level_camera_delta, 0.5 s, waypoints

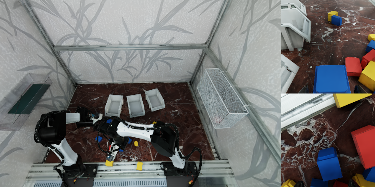R -133 801 226, -3 99 -12, -92 2 40, 50. L -244 807 387, 95 28 10, 11 0 -99, 50. Camera 886, -1 78 63, 100 1 0

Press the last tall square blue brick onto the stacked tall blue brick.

R499513507538473491501 L500500500500500500501
